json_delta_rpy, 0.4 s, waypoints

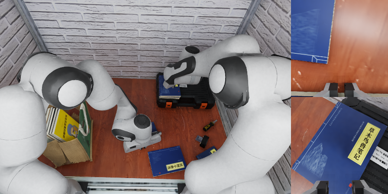R 574 -240 170, 13 8 -99, 53 -85 0, 29. L 239 -44 16, 1 -2 -100, -34 94 -3, 8. Camera -115 -40 891, 63 -1 -78, 1 -100 3

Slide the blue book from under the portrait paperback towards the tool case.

{"right": {"position": {"x": -0.3, "y": 0.0, "z": -0.1}, "grip": 0.38}, "left": {"position": {"x": 30.0, "y": 4.0, "z": -0.5}, "rotation": {"roll": 1.5, "pitch": 0.5, "yaw": 1.0}, "grip": 0.10}}
